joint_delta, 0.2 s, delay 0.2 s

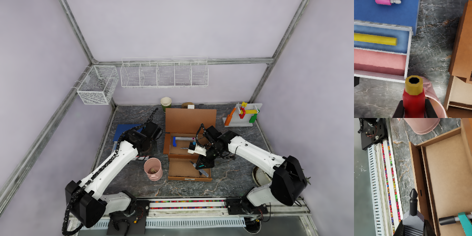R joints 35 85 63 -59 -40 -32, 165 -54 143, -28 60 -75, 86 -19 -47, 20. L joints -31 73 69 -71 -14 -35, 240 206 184, 33 7 -94, 12 -99 -3, 20. Camera -115 52 888, 63 0 -77, -1 -100 -1

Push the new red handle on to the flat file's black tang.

R501502502502496500480 L436456462571439665480
